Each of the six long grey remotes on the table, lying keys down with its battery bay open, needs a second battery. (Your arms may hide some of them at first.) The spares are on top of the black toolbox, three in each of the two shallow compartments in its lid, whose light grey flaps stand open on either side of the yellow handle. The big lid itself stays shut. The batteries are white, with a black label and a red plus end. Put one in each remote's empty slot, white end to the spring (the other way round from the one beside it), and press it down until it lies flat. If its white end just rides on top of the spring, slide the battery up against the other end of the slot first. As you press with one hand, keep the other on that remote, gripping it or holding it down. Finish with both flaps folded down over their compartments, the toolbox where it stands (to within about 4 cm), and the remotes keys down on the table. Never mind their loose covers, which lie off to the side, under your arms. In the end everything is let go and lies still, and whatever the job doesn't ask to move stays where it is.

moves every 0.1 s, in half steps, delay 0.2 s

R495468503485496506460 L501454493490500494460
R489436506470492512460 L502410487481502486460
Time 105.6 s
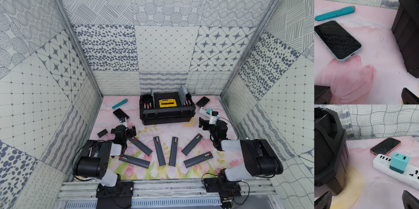C549 R590691383493530595600507505088 L449705371501551586599490504088

R483400511462490519460 L504364486475502480460
R479392507455488522469 L502352483469504476469
R466436496436484524479 L510392469451506472478
R455472488422480525493 L522428458436508471493
R440488494419478527500 L551448476432510467500
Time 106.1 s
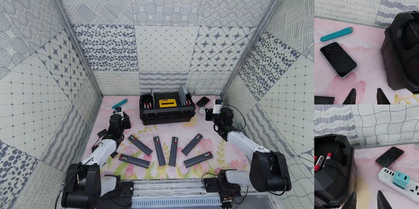C549 R588667389486540590598516508019 L449674374507553584598481504019

R428498498419476527500 L572454499433510466500
R416510501423476526500 L595480523438512466500
R404510500428474526500 L612498534441512468500
R395508501433474523500 L616502541449510469500
R397500504436474524500 L614494549454508471500
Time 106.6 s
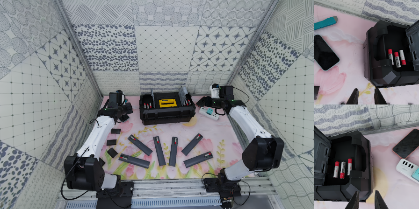C549 R577660398468569565594533510018 L462660382524574563593465506019

R428502489452482517500 L575496525468504479500
R459508470466488512500 L538498499477502487500
R482512455474494507500 L510504476484500493500
R487500468485496506500 L505496484491500496500
R488492482494496506500 L505492493
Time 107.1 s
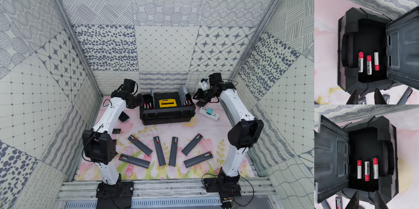C549 R566661401457579543589544509018 L475660390534581548589456510019

R487490489497498504500 L504490495
R490490494 L504492498
R491490496
R493492499
R497498499
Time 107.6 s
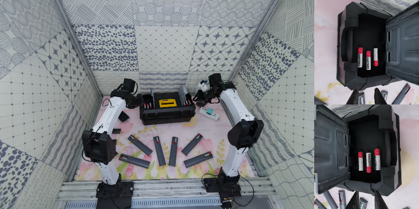C549 R565660399455580540589545509018 L476659389535581547589455510019

hold
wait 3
R491514516500498491500 L514514517495500512500
R485528531499496482500 L527526528492502523500
R483532535497496479500 L528532530491502525500
R493552529495496478500 L519546514488500525500
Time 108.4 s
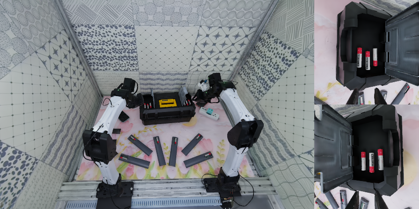C549 R562660402456580541589544511018 L479660393533583546590458510019

R503556519493498479500 L502544504489498522500
R510550515494500481500 L496536505493496520500
R506540515498500483500 L498530508495498516500
R503534514498498485500 L501526506497498515500
R505532513499498487500 L503524505498500513500
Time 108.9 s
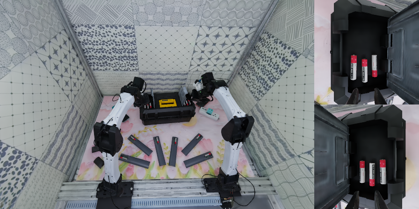C549 R560666405462584538592537511018 L482666395526587541594467511019

R506532515499498487500 L502522504498500513500
R506532515499498487500 L500520504498500513500
R502534517499498487500 L501522506498500513500
R504528516499498489500 L499518503497500511500
R505522513500500491500 L497514499498500508500
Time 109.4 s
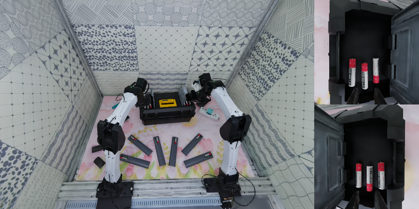C549 R559669406465586537594533512018 L484669396522589540595471511019

R508518510501500493500 L496510497498500508500
R508516507499500494500 L496506497499500507500
R507516505499500494500 L496506497499500507500
R507516505499500494500 L496508497498500505500
R506516506 L496506497
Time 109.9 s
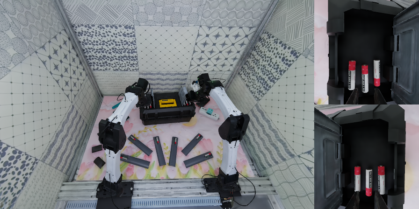C549 R559670407466586537594532512018 L484670397520590540596473512019

R505514504 L496506497
R502508504 L497506499
hold
hold
R500496500
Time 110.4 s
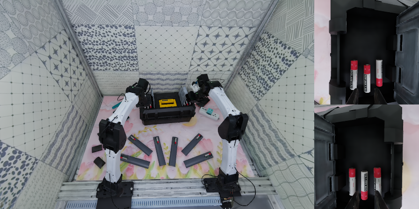C549 R560672407468588536595529512018 L483671396519590539596475512019

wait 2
R493506504499500503500 L505510504
R488514507498500508500 L506518511
R485520510496500509500 L507524512
R483524511496500509500 L508524514499500498500
R484524509496500509500 L507522512
R484518509496500509500 L507520512
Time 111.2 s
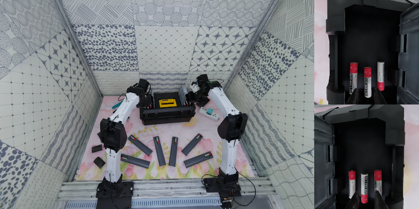C549 R559675408467588535595530512018 L484674397518591538596476512019

R485512506498500508500 L506514511
R485516506496500509500 L508516510499500498500
R485516506496502509500 L507520508
R485518506496502509500 L508522510
R487514505496502509500 L505512509
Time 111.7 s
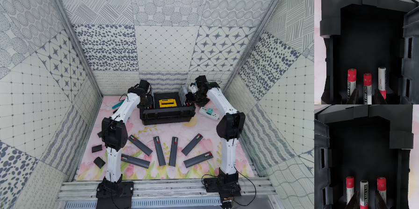C549 R558677410465587534594532512018 L484677399518591537596476512019

R489512504498500508500 L506510506
R491510500497500506500 L505510504
R493510499496502505500 L505510504
R493512499496502505500 L504510503
R495512498496502505500 L504510503
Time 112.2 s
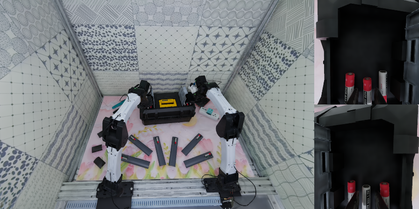C549 R557678410464587535593534512018 L485677399518591538596476512019

R495512498496500505500 L504510503
R496512497 L503510501
R498510496 L501510497
R500512496 L500510496
R502512495 L500510496
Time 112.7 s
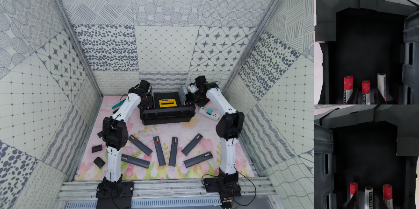C549 R556678411462586535592536512018 L485677400518590539596475512019

R502510495 L499510494
R503510496 L499510494
R504512495 L499510494
R503510494 L499510494
R503510496 L499510494
R504510495496500497489 L499510494494498501489
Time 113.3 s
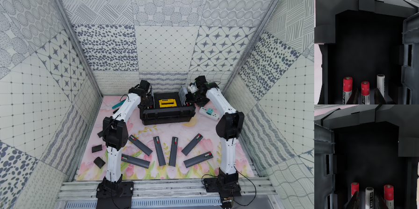C549 R556678411461585535592537512018 L485677401519590539596475511019

R504510495496502497489 L499508494494498501489
R503508494 L499506494496500500495
R504506495 L501506493
R505506493 L501506493
R505506493 L499504494
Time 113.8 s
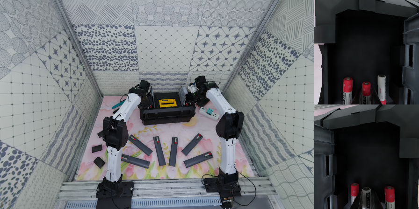C549 R555678411461585535592537512009 L485678401518590539596475512009

R519478497501500497500 L487478493500500500500
R534450500506500499500 L476450493505500497500
R553412493506502499500 L464410485504500498500
R563374490509502500500 L458374478500500500500
R564370463511512494500 L467368457503498501500
R553390423506520490500 L480390427503498501500
R544432385504530486500 L495438391496498502500
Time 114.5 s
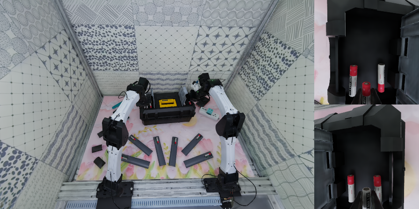C549 R564668409464587534593536507009 L482667397519592535596475513009

R534428383516536487500 L507442384502496499500
R529426399531542485500 L520438391513494495500
R526426424542544486500 L521440406519492494500
R532460439543550483500 L524470423524488494500
R537494443541556480500 L527500437523486492500
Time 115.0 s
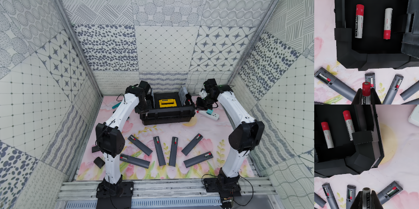C549 R570670380482593532596524486009 L485669371516597520597480515009

R539524455539558479500 L529532454523486492500
R539536467539558479500 L530544472524486489500
R539540481539558481500 L533548486525486488500
R538542486541560480500 L537548493529486486500
R534534491542556481500 L540538498531486485500
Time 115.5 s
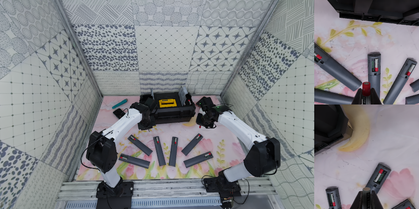C549 R576687363507593535593507463009 L489687354513598514597485520009

R531528494541554484500 L540530503530486484500
R524518507542548488500 L536518516530488484500
R520516516540544489500 L532514526530488484500
R511512524536538491500 L527508533528490485500
R507514526530534493500 L524508535526490486500
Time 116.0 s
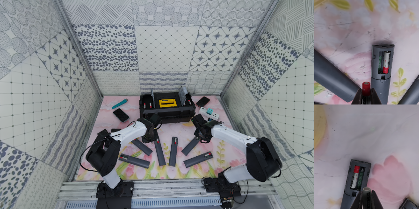C549 R581704353531588536580496440009 L494705345513598513596485523009

R504502528528526493500 L520502537525492486500
R503494530528522496500 L518498536521494488500
R500480530526514497500 L518486536520494491500
R499472530524510498500 L516474537520496491500
R499466530522506499500 L514470533520496491500
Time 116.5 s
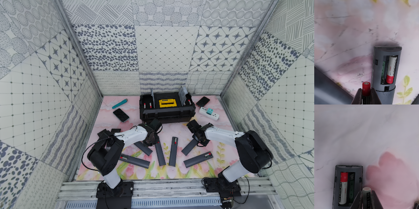C549 R583712352541585534570494429009 L495712345515598516595482526009

R499466528521504500500 L511468533518498492500
R498468526518502499500 L510470531518498492500
R498468526518502499500 L509470529519498494500
R497468524516502500500 L507470526518498495500
R495472521513502502500 L504474520513498495500
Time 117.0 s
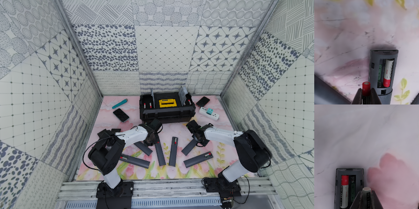C549 R583712353542583536569496428009 L496711346516597519594479526009

R495476516511500503500 L504478511509498495500
R493484513506500503500 L503486505
R497492506 L501494502
R497498504
hold
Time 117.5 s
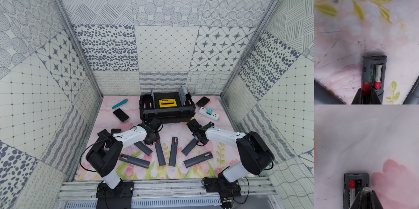C549 R583708355542581541569501427009 L497708349518595525594476525009

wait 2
R499502514505498497500 L507502505501500497500
R497504531512498493500 L516502509502500492500
R499510530510498492500 L527502515503500489500
R500520521504498491500 L532504517503500485500
R501524511498500492500 L526514511499500489500
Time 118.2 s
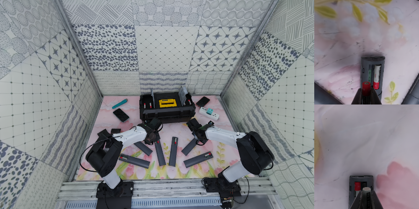C549 R582708358542579545569504427009 L498707350520594527593473526009

R503526505496500493500 L520522507496502493500
R501526502495500496500 L513532502495502498500
R502526499495500496500 L509536500492502502500
R501522497 L506536499492502502500
R501520493493500499500 L506536499492502502500
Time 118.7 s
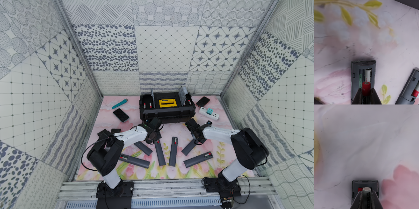C549 R582711360544578544569502427009 L500709352523593527592470526009

R501516493 L506528499494502501500
R496514489493500504500 L505522502496502502500
R494514485490500508500 L503518505499502503500
R494514485490500508500 L501518511502502504500
R495512487491500505500 L499518514504502507500
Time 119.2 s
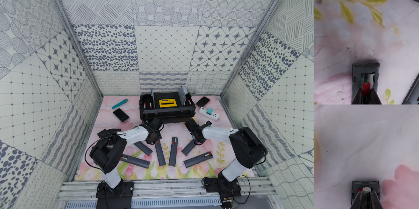C549 R582712360544579544569502427009 L500711352522594527592471526009

R496510489493500504500 L498518513504502507500
R497510490495500503500 L498518508501502506500
R497510490495500503500 L500516504
R497510490495500503500 L499516503
R499508489495500503500 L501516502
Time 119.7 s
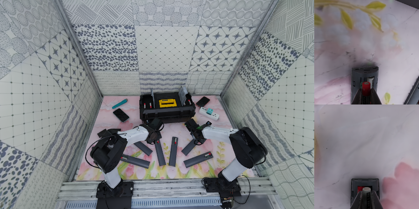C549 R581712359543580543569502427009 L500711353521593529592471526009

R500508491 L501516502497504504500
R501506493 L501514502
R502504495 L502506504
R503504496 L502498504
R503504496 L503496505
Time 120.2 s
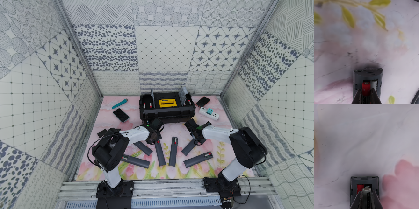C549 R581713358542581541569502427009 L500714353519594527593474525009

R503504496 L503496505
R503502496 L502496504
R503502496 L502496504
R503502496
R503502496
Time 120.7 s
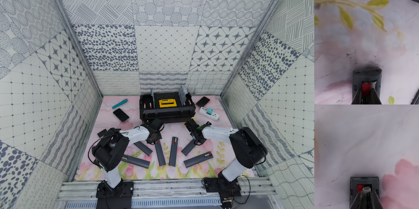C549 R581713358542581541569502427009 L500713353520594528593473525009

hold
hold
hold
hold
R501498502500500500509 L501498497500500500509
R501496502500500500509 L501496497500500500509
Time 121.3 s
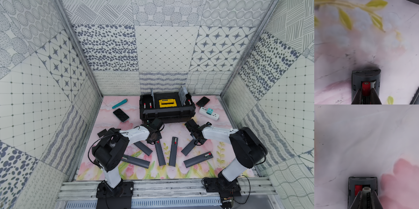C549 R581713358542581541569501427009 L500713354520594528593473524009

R501494502500500500507 L500494500500500500507
R499492503 L499492498
R497450511500494500500 L495454503
R494410517501488502500 L491416505502500499500
R483372544501472506500 L481380520505502497500
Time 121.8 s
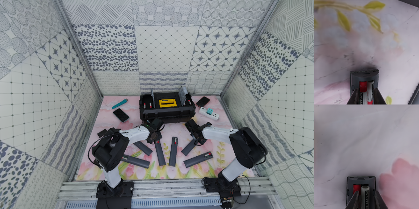C549 R581713357543582539569499427018 L501712354520594528593473524018

R478356560500458509500 L470360528509504495500
R480362563495446507500 L458358532509506495500
R482372558489440504500 L454370528505508497500
R476376556488434502500 L455378522502510499500
R472374557489430504500 L457378521502510499500
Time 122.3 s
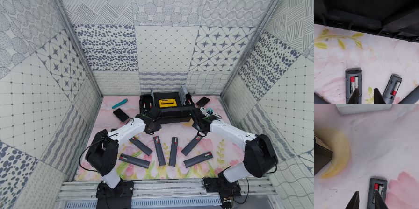C549 R577688368528583548583505444018 L498686364524590536592467522018

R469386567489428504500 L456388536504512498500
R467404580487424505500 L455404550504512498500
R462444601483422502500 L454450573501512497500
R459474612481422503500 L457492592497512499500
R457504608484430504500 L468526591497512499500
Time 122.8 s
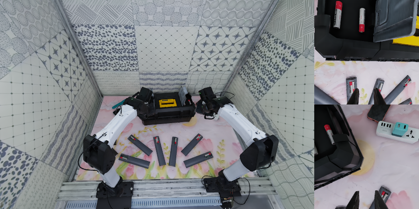C549 R573663384504585552597508479018 L490660378529585544591461516018

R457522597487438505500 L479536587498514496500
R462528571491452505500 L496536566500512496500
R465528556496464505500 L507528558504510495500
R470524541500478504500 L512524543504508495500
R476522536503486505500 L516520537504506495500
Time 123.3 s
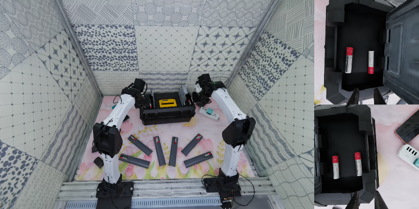C549 R566668403488590542599508510018 L484668394530586541591462514018

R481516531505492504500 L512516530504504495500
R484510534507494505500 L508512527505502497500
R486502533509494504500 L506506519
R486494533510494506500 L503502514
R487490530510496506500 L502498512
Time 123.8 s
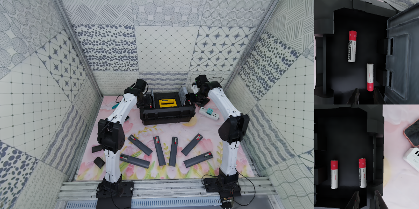C549 R565673405487591538599508514018 L486672399531586540591461512018

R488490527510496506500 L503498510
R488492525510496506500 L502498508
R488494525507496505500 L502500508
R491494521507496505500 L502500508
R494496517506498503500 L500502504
